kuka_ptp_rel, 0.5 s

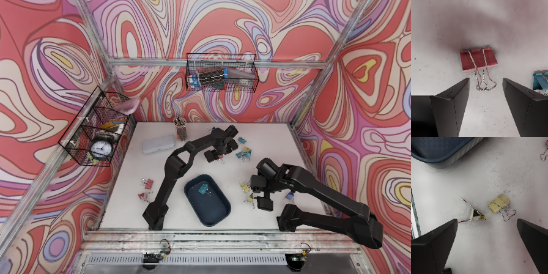R joints 52 50 48 -67 -1 -29, 112 -157 138, 21 30 -93, 97 -17 17, 71. L joints -44 125 103 -55 -5 -69, 353 -17 57, 23 -10 -97, 42 -89 19, 39. Camera -206 81 883, 64 0 -76, 1 -100 1

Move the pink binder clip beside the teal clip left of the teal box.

L: PTP_REL {A1 -0.02, A2 0.26, A3 -0.78, A4 1.16, A5 0.18, A6 0.62}
L: GRIP(0.0)
